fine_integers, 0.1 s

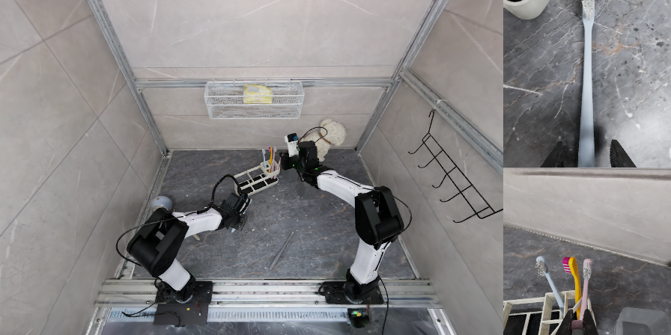R 513 -78 208, 80 45 -40, 43 -89 -13, 9. L 283 122 24, 39 -20 -90, -45 -89 0, 33. Camera -135 56 877, 65 1 -76, 0 -100 -1
51325,-7761,20779,-23268,-4267,-14738,917,28255,12186,2406,28840,-6827,6673,3325

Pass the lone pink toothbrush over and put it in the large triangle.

51441,-7668,20170,-22886,-3816,-14913,0,27821,12460,1470,28948,-6946,6424,3428
